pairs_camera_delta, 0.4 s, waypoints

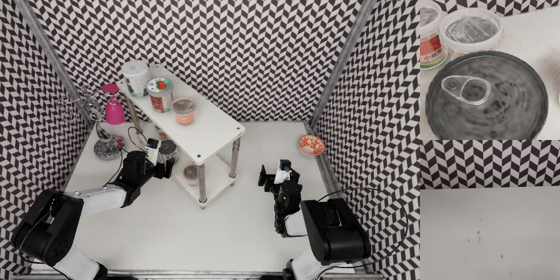R 252 110 890, 3 -64 77, 100 2 -2, 90. L -190 68 917, 32 -39 86, 94 26 -23, 90. Camera 883, -1 -64 -77

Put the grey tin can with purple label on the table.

L: position x=+13 y=-19 z=+41 rotation rx=-0.3 ry=-0.4 rz=-0.3
